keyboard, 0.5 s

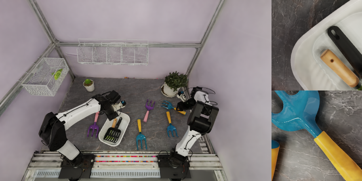R 369 814 472, -28 95 15, 93 23 29, 51. L -151 762 395, 7 97 22, 54 15 -83, 57. Camera 889, 1 78 63, 100 -2 0

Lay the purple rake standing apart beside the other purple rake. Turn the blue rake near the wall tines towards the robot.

R> d2 f1 w16 k13 e49 j4 L> d112 f2 w16 i5 e42 j10 z2
